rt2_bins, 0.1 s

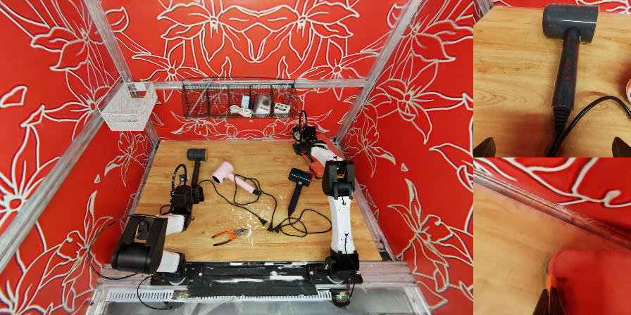R 648 -296 52, 69 -1 -72, 27 -92 27, 0. L 349 303 73, 86 12 -49, 14 -99 0, 96. Camera -137 68 877, 65 0 -76, -1 -100 -1

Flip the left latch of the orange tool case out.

0 128 129 127 131 128 128 255 128 128 128 128 128 128 0
